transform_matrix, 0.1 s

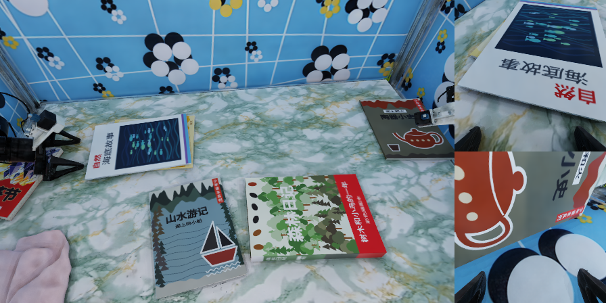R 489 -591 57, 51 -30 -80, 84 1 54, 93. L 513 375 14, 30 -79 -53, -94 -34 -2, 93. Camera 21 3 542, 65 -2 -76, -7 -100 -3
right matrix: 0.155 0.844 0.514 0.489 0.953 0.009 -0.303 -0.591 -0.261 0.537 -0.803 0.057; gripper: 0.093
left matrix: 0.161 -0.941 0.296 0.513 -0.507 -0.336 -0.794 0.375 0.847 -0.022 -0.531 0.014; gripper: 0.093

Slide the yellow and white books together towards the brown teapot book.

right matrix: 0.155 0.844 0.514 0.489 0.953 0.009 -0.303 -0.591 -0.260 0.537 -0.803 0.057
left matrix: 0.204 -0.947 0.250 0.511 -0.522 -0.321 -0.790 0.349 0.828 0.031 -0.560 -0.004
